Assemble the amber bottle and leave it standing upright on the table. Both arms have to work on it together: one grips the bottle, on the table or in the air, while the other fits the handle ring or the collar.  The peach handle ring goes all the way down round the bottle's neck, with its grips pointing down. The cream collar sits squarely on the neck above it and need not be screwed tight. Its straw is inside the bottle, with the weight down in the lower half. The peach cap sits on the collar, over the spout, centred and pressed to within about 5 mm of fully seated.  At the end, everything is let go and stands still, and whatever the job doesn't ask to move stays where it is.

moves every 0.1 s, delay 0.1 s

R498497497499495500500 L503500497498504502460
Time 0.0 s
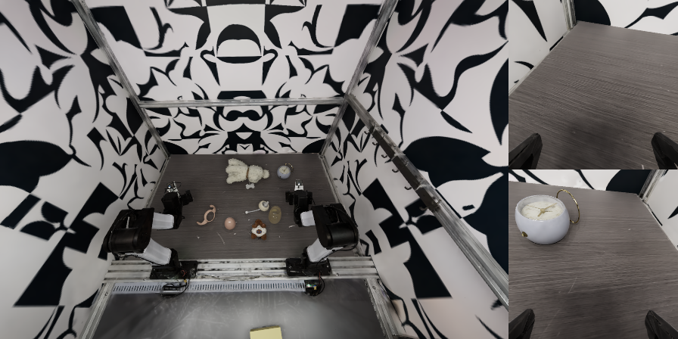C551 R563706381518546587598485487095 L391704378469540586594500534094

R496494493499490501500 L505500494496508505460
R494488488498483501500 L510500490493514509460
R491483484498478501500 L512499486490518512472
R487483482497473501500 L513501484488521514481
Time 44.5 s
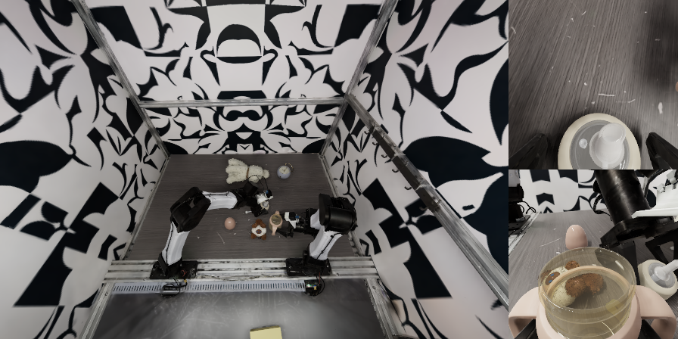C551 R525709336403510521522503598067 L515719363565574517528498404085

L500499500500500500465
L500499500500500500465
L500499500500500500481
L500499500500500500492
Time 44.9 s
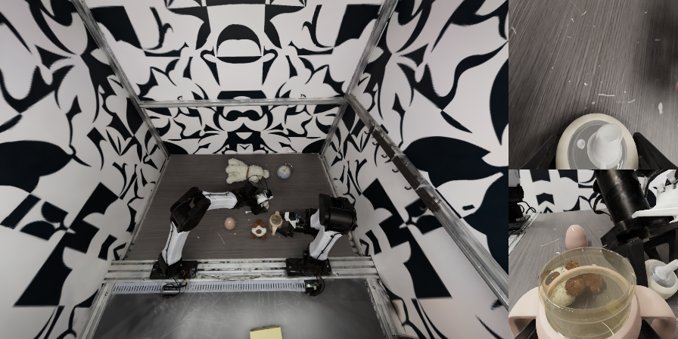C551 R525709336403510521522503598067 L515719363565574517528498404060

L500499500500500500491
L500499500500500500491
L500489500
L500478500
L500455500502497497490
L499433499504494493490
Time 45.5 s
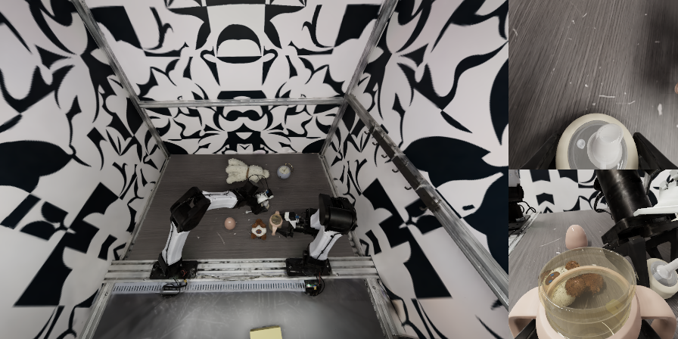C551 R525709336403510521522503598067 L515717364564575517528497404060

L499413498506492490490
L500429498505493491490
L498435497504492492490
L496440496503491493490
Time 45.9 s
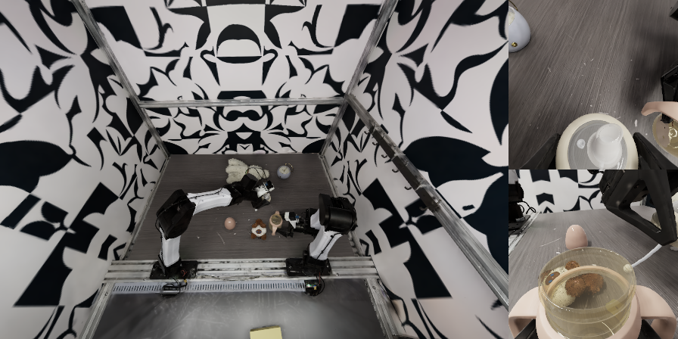C551 R525709336403510521522503598067 L516693364570566527535501406060

L495432495503490492490
L498416491506488488490
L500406487508487485490
L501425476507488486490
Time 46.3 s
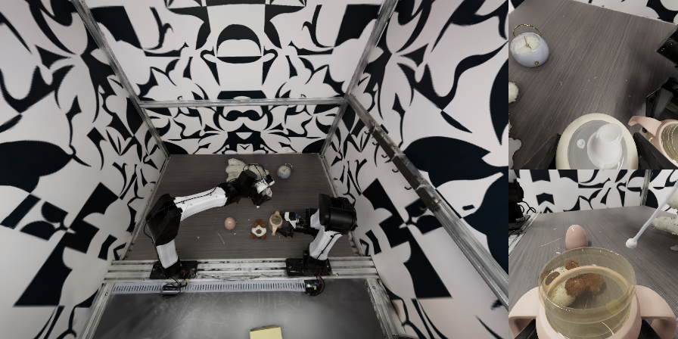C551 R525709336403510521522503598067 L517675361573558536543502410060

L502447469506489489490
L502466466504489491490
L498484478502491495490
L497496481502490495490
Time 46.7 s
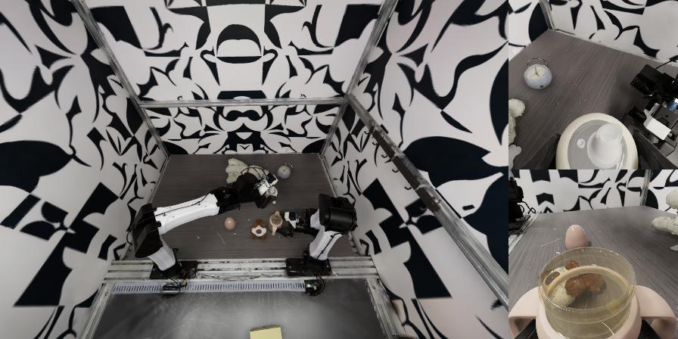C551 R525709336403510521522503598067 L521662348576550542548501412060

L498500482504490494490
L498501480504490493490
L501496479505492491490
L500488488505493490490
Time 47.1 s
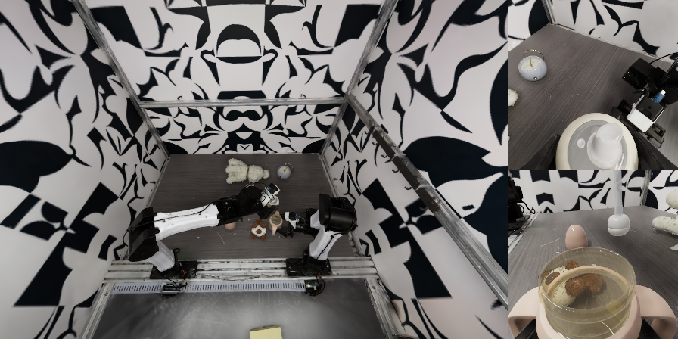C551 R525709336403510521522503598067 L523668339574548547553502415060

L500486497505493491490
L502485502504493491490
L504487502504494492490
L504493501503495494490
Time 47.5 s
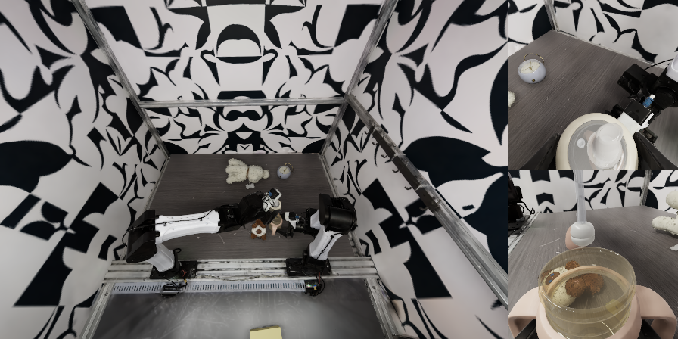C551 R525709336403510521522503598067 L525665338574543551556502417060

L505498502503496496490
L505503502502496497490
L506505502502496497490
L504503502501497497490
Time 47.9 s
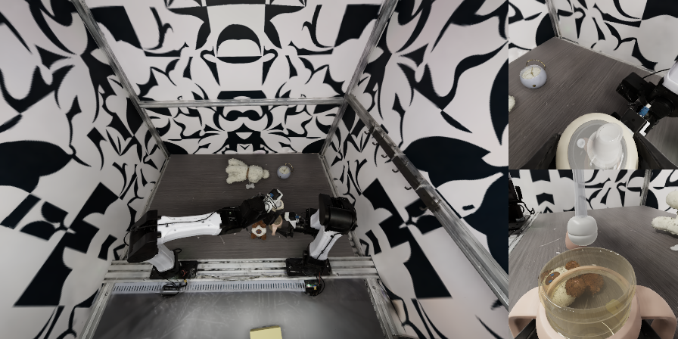C551 R525709336403510521522503598067 L527666338574540554558502419060

L502500502501497497490
L499499503501498498490
L499499503
L499500503
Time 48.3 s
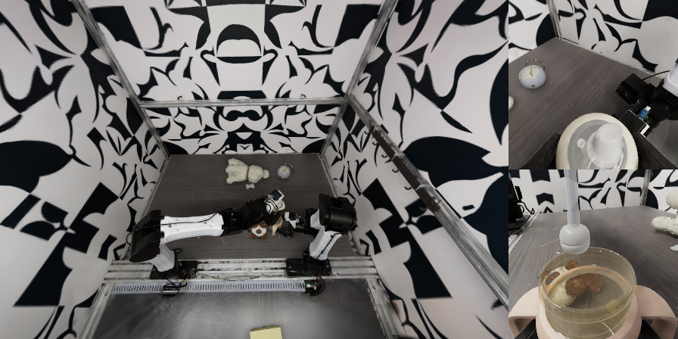C551 R525709336403510521522503598067 L528666337574539554559501419060

L499500503
L499500502
L498502502
L498503501
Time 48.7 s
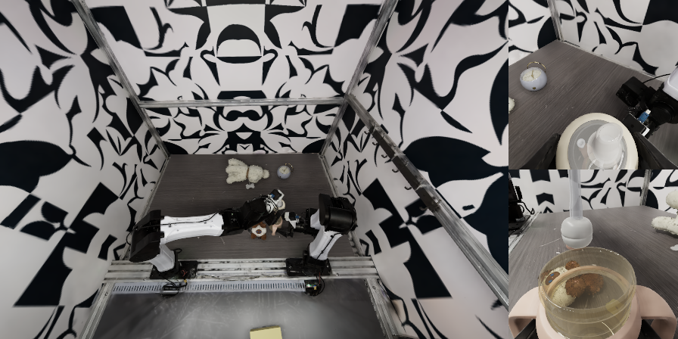C551 R525709336403510521522503598067 L528665338574538555559501420060

L498504500
L499503500
hold
hold
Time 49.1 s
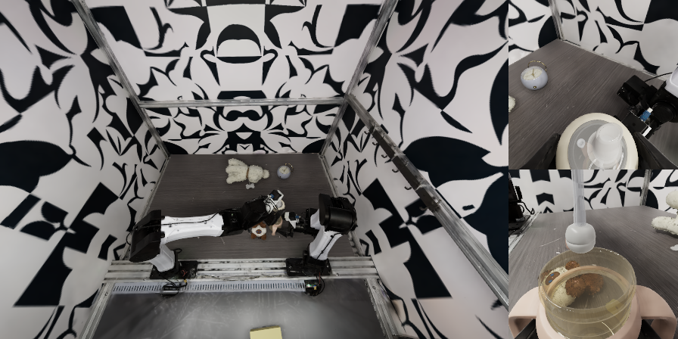C551 R525709336403510521522503598067 L528666338574538556560501420060

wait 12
L501503501
L502505502
L502512502
L502517502
L501522501
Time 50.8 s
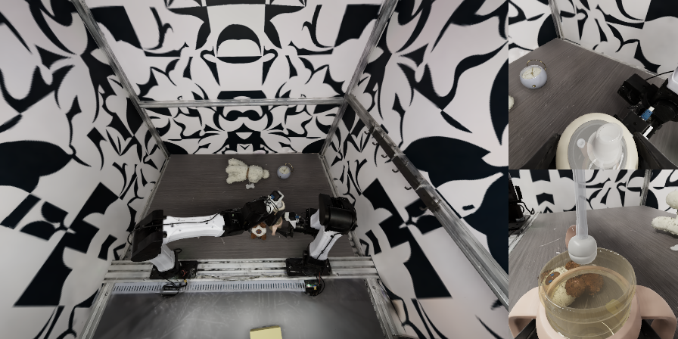C551 R525709336403510521522503598067 L528669338574539555560502420060

L501522500
L499523498
L498524496501500497490
L499514497502500497490
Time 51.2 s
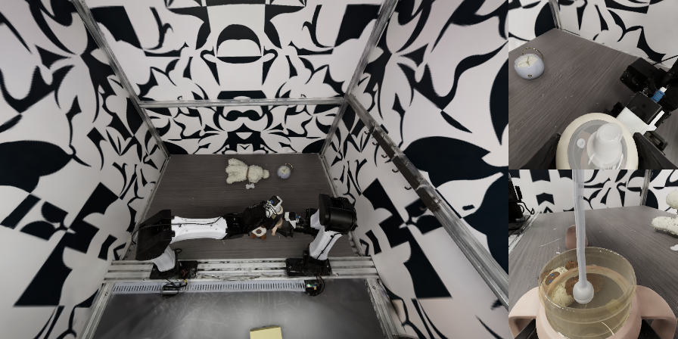C551 R525709336403510521522503598067 L526679337573541555560502420060

L501512498502500497490
L503508499502500496490
L503510498502500496490
L502508498
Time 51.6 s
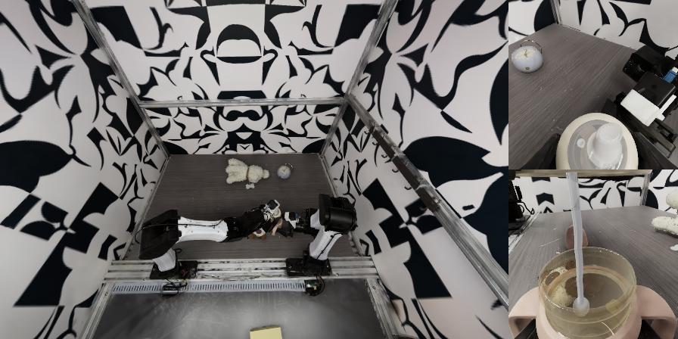C551 R525709336403510521522503598067 L525685337573540556560502420060

L503507497
L505503497
L505504497
L504506497
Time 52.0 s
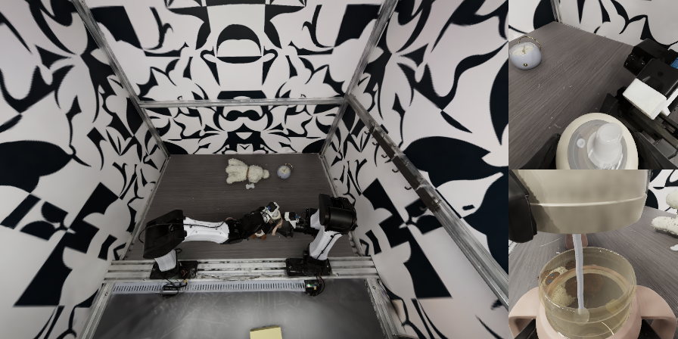C551 R525709336403510521522503598067 L526689337573539556560502420060

L503507497
L504506498
L504506498
L503504497
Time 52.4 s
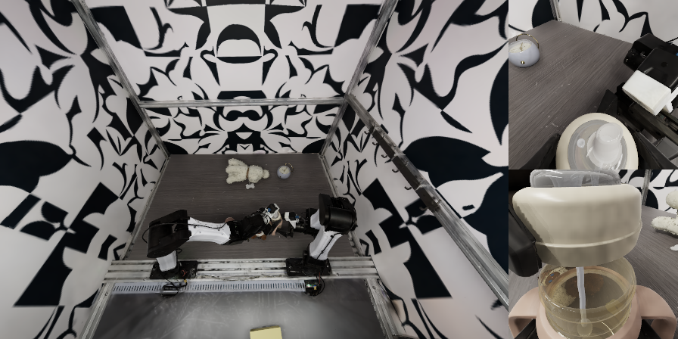C551 R525709336403510521522503598067 L526691337573538556560502420060

L502501497
L502498497
L502497498
L502498498
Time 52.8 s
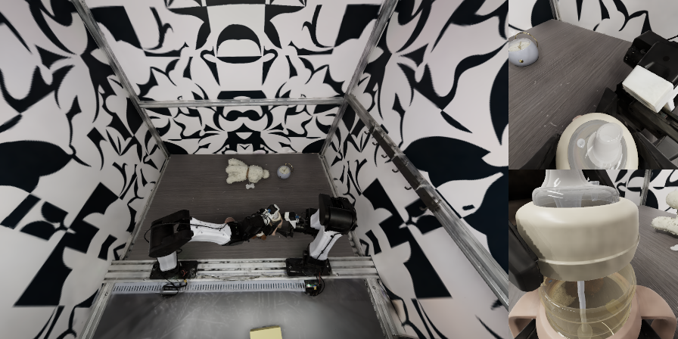C551 R525709336403510521522503598067 L526692337573538556560502420060

L502498498
L502499498
hold
hold
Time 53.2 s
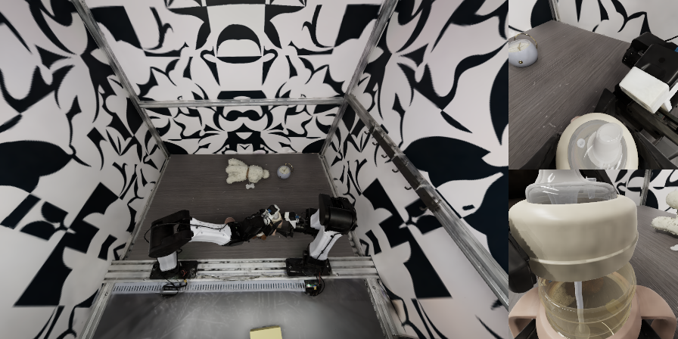C551 R525709336403510521522503598067 L527692336574538556560502420060

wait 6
L505499501498500500490
L509499501496499501490
L509500501496499501490
L506501501
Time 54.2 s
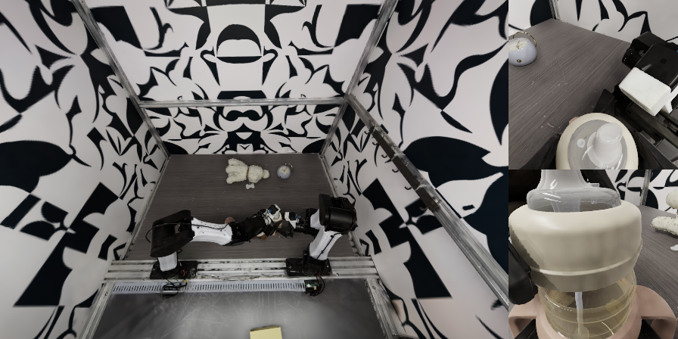C551 R525709336403510521522503598067 L529692337573538556561500421060

L500508499498500503490
L498514499498500505490
L497518498498503506490
L495520498497505508490
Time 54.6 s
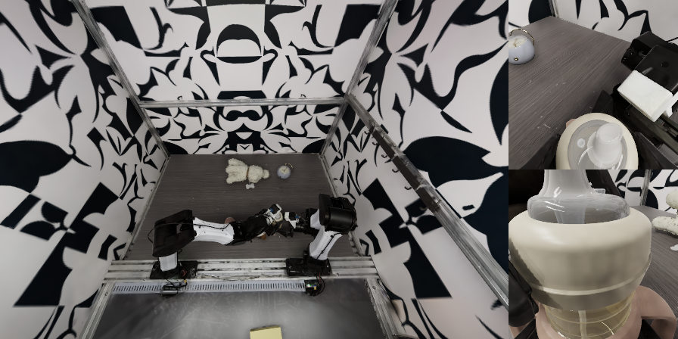C551 R525709336403510521522503598067 L529693337573540556561500421060

L495524497496508509490
L494529496496510511490
L494532495495514511490
L493535494495517511490
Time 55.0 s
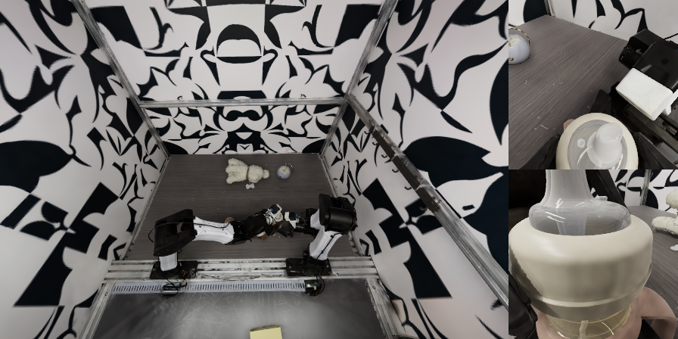C551 R525709336403510521522503598067 L529695337576541550555499417060

L493534493495521510490
L494527493496524507490
L494522493497527506490
L494521492496529505490
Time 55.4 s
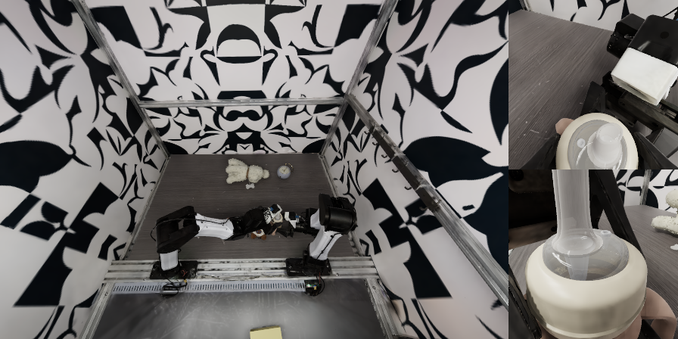C551 R525709336403510521522504598067 L530697336584543533537498407060

L494522491496530506490
L494522491496530506490
L494523490495530507490
L493523491495530507490
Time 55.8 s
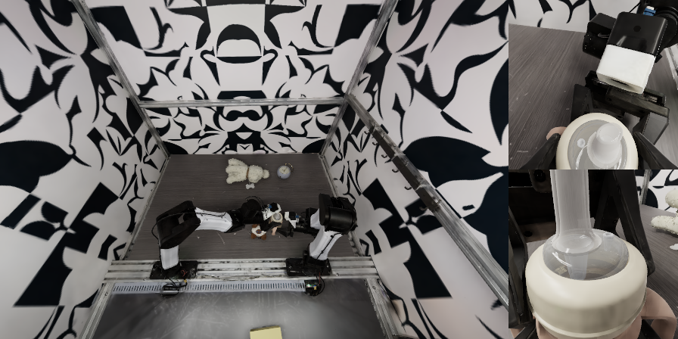C551 R525709336403511522522504597067 L530697336590541512514497401060

L492524491495530508490
L492524491495529508490
R499500498 L491524491495528508490
R498500498 L491524492495527508490
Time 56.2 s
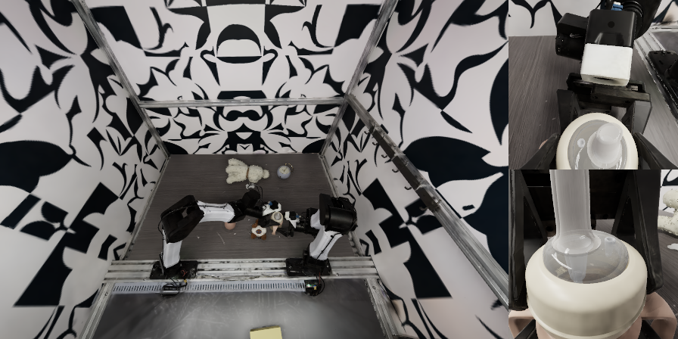C551 R526709336403511523523504597067 L530698335590542486486496401060

R498500498 L491524493496527508490
R498500498 L491524493497527508490
R498500497 L490524494498526508490
R497500497 L490525496500526508490
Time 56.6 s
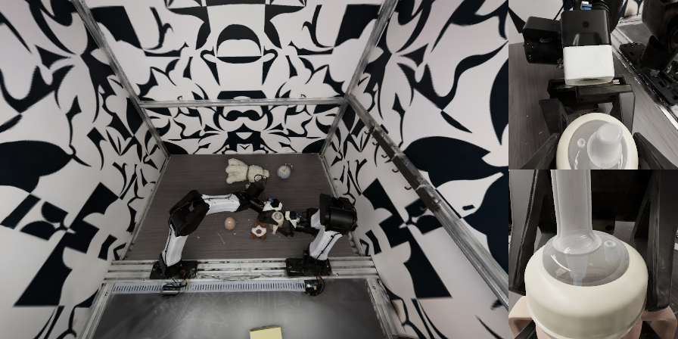C551 R526709337403510523524504597067 L530698335582541460459494409060

R497500497 L489524497501522508490
R496500496 L488519496500519507490
R496501496502498499490 L488520497502515507490
R496501496502498499490 L488520497502515506490
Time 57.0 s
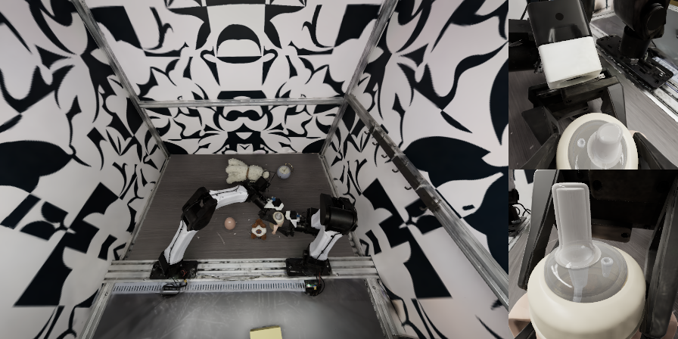C551 R526709337403510524524505597067 L530699335571543444440495420060

R496501496 L490510497500511502490
R496500495 L492500496499507499490
R496501495 L493501496499504499490
R496500495 L493502497498502500490
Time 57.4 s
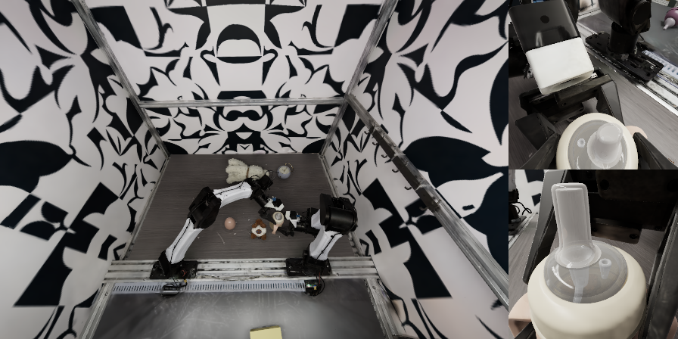C551 R526709337403510523524503597067 L530699335567543440434498425060

R496501495 L493502498498502501490
R496501495 L494502498497501501490
R496500495 L494502498497501501490
R497500496 L494502498497501502490
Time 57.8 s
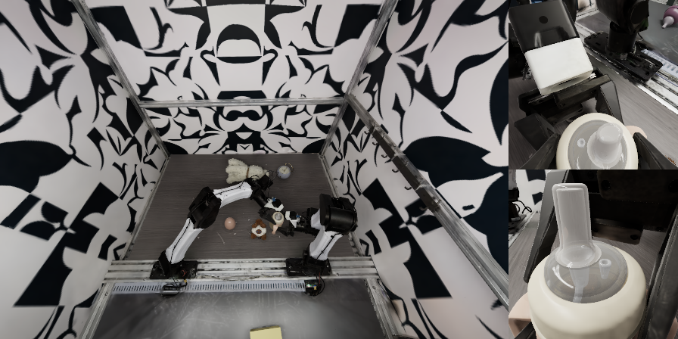C551 R526709337403510523524502597067 L530699335567543439433499426060

R497500496 L495502497497501502490
R497500496 L496501498497501501490
R497500496 L496502498497500502490
R497500496 L497501498497500502490
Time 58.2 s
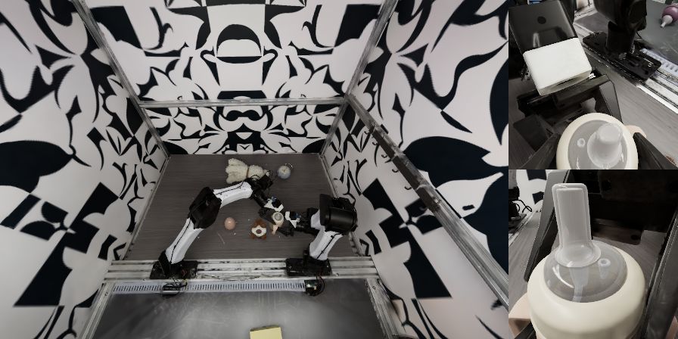C551 R526709337403511523523501597067 L530699334566543439432499426060

R497500496 L497501498497500502490
R497501496 L497501499497500501490
R497500496 L497501499
R498500496 L498501499
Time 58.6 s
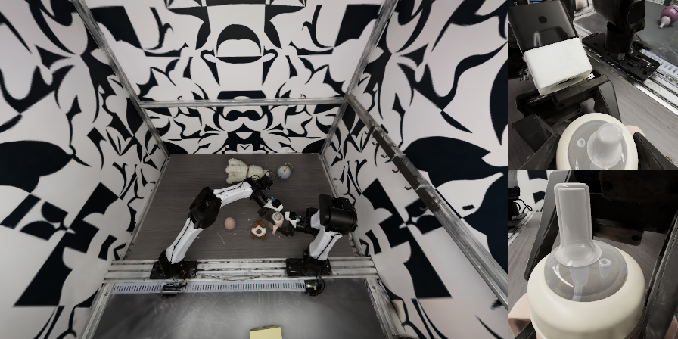C551 R526709337403511523523500597067 L529699334566542438432498427060

R498500496 L498502499
R498500496497499501490 L498501499
R498500496 L498502499
R498500496 L499501499
R498500497 L499501499
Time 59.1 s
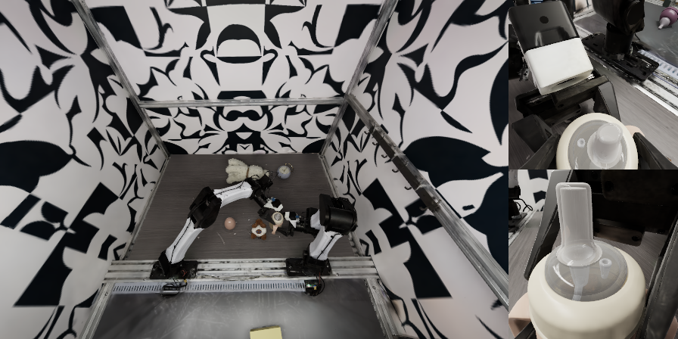C551 R526709337403511523523500597067 L529699334566542438432498427060

R498500497 L499501499
R498500497 L499501499
R498500497 L499501499
R498500497 L499501499
R498500496497500501490 L499501499
R498500496497500501490
R498500496497500501490 L499501499500500501515
R498500496497499501490 L499501499500500501515
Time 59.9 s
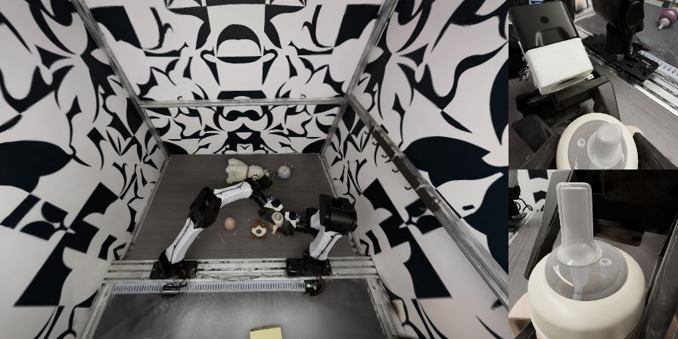C551 R525709337403511523523500597067 L529699334566541437432497427062

R498500496497499501490 L499501500500500501511
R498500496497499501490 L503499503
R499500497 L503499503
R499500497 L503499503
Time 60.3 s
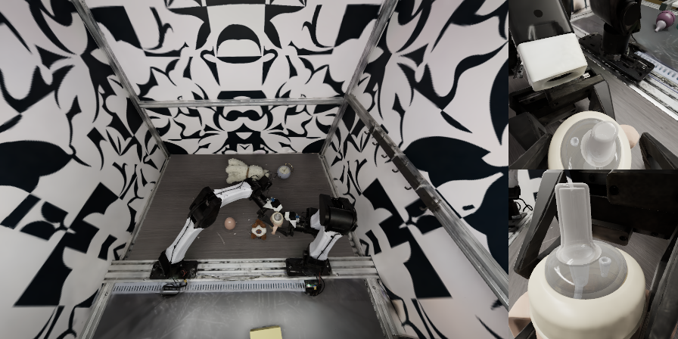C551 R525709337403511522523500597067 L528699333565541437432495427073

R499500497 L503499503
R499500496 L503499502
R499500497 L498496507
R499500497 L493493511
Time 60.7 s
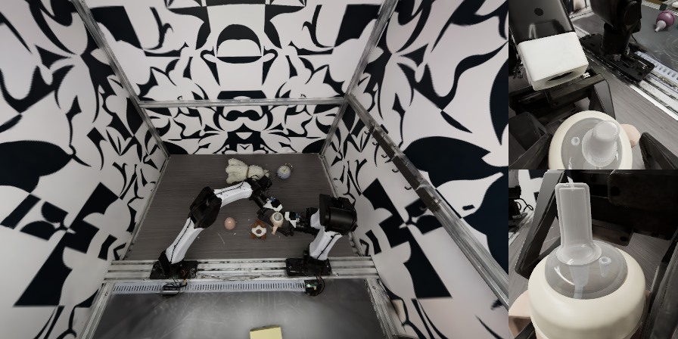C551 R525709337403511522522500597067 L528699333565541436432494427073

R499500497 L480491517503498499515
R499500497 L469489521503496499515
R499500497 L460490519504494499508
R498500497 L454489514505492500500
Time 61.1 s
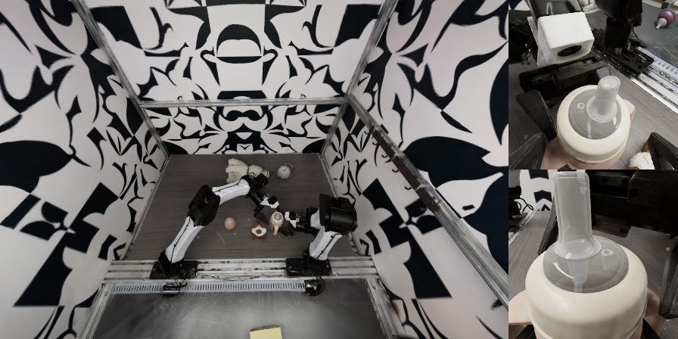C551 R525709337403511522522500597067 L521701340567542439436492424088

R499500497 L454487509506492500500
R499500496497500501490 L472482507509495496500
R498500496497500501490 L475479510511495494500
R499500497 L472480511512494493500
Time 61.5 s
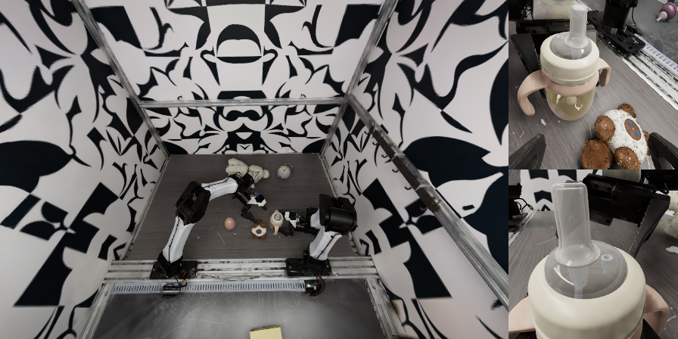C551 R525709337403511522522500597067 L507703341569546445444486418088

R499500496497500501490 L463483512511493495500
R499500496497500501490 L473482513511494494500
R499500496497500501490 L474483513511494494500
R499500497497500501490 L471486509511494495500
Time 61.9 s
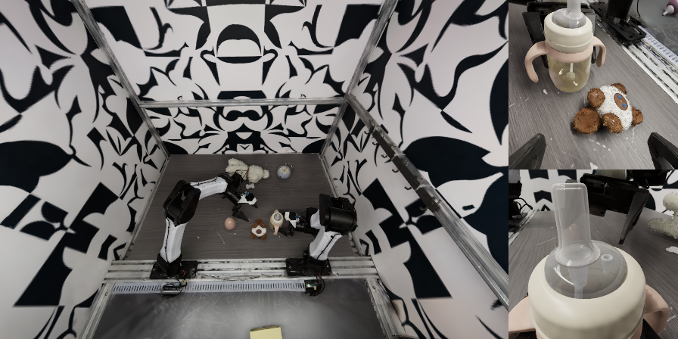C551 R525709337403511522522500597067 L494703344573549453453486413088

R498500496497500501490 L463487507511493496500
R498500496497500501490 L472485509511495495500
R499500496497500501490 L471485510512495495500
R499500496497500501490 L470488507512495496500
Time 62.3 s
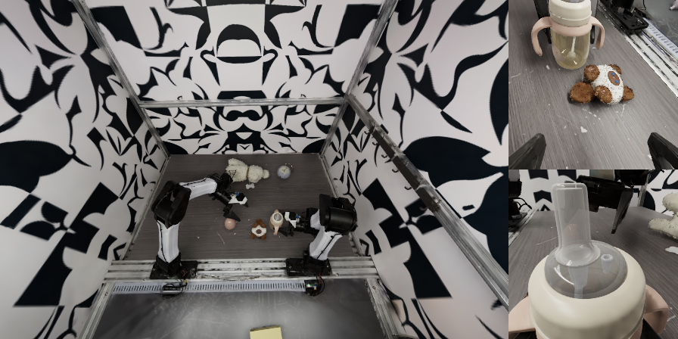C551 R525709337403511522523500597067 L484703346576551460460488409088

R499500496497500501490 L462491502510493497500
R499500497497500501490 L470489505510495497500
R499500497497500501490 L471489504511494497500
R499500496497500501490 L470491500512494497500
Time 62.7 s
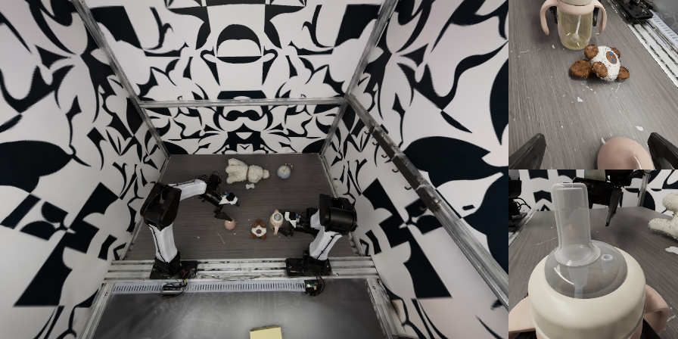C551 R525709337403511522523500597067 L471704346578553468470489405088

R499500496496500501490 L464494495511493498500
R499500496496500501490 L471492500511494498500
R499500496496500501490 L478493500512496498500
R499500497497500501490 L483494495511497498500
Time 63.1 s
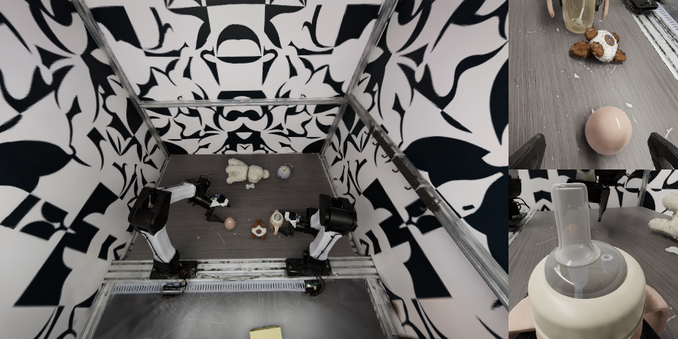C551 R525709337403511522523500597067 L461705343580555476478490403088

R499500497 L484495492510498498500
R499500497497500501490 L486493495510498498500
R499500496496500501490 L489493498510499498500
R499500496497500501490 L492493498510499498500
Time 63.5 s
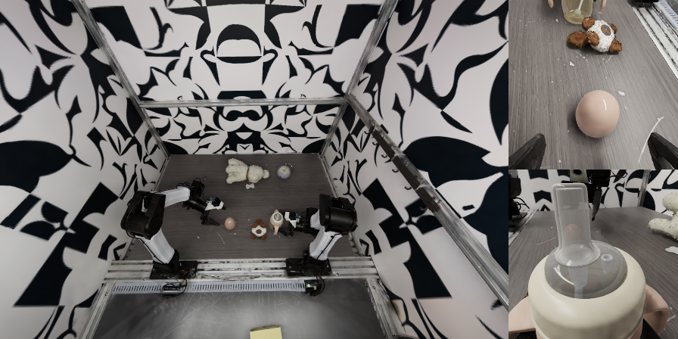C551 R525709337403511522523500597067 L456706341580556480482491402088

R499500496496500501490 L493493498509499498500
R499500497497500501490 L494493499509500498500
R499500497497500501490 L494493500509500498500
R499500497497500501490 L493493499509500498500
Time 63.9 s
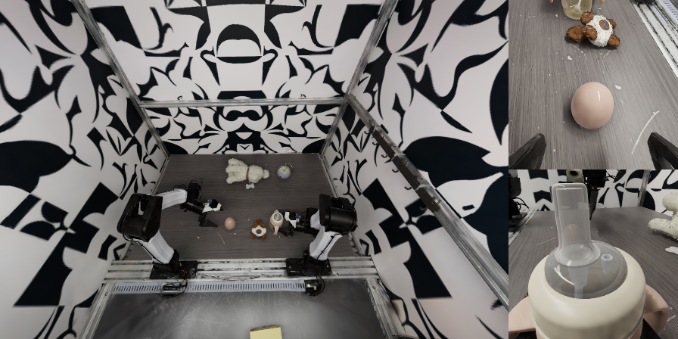C551 R525709337403511522523500597067 L454707340580557482484492402088

R499500496496500501490 L495493498509500498500
R499500496497500501490 L498492500509500498500
R499500496496500501490 L500491501508501498500
R499500496497500501490 L501492503508501498500
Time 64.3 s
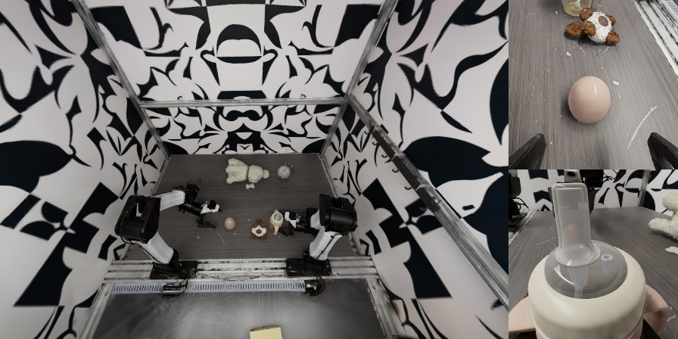C551 R525709337403511522523500597067 L452707338580557483485493401088

R499500497497500501490 L501492503508501498500
R499500497497500501490 L501492503508501498500
R499500496497500501490 L501493502507501498500
R499500496496500501490 L501495502504501498500
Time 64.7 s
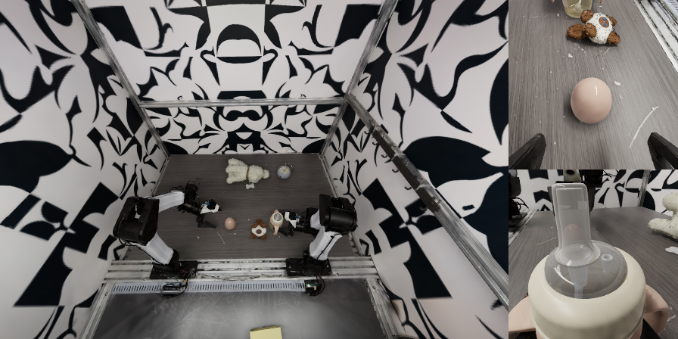C551 R525709337403511522523500597067 L452705339581558486484498401088

R499500496496500501490 L501498501
R499501496497500501490
R499500497497500501490
R499500497497500501490 L503501501
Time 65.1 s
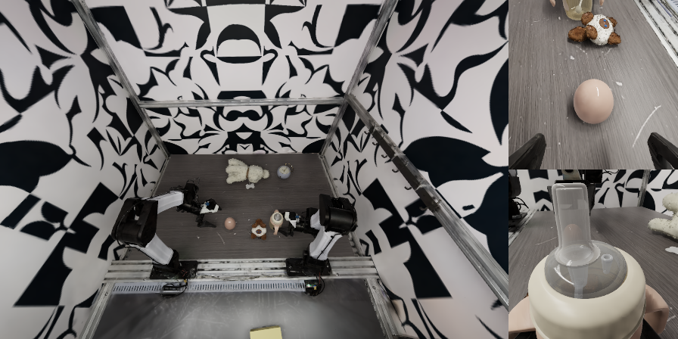C551 R525709337403511522523500597067 L452705339581558486483500401088

R499500496496500501490 L505503501
R499500496496500501490 L509506501
R499500496497500501490 L512510500
R499500497497500501490 L514512499497499499500
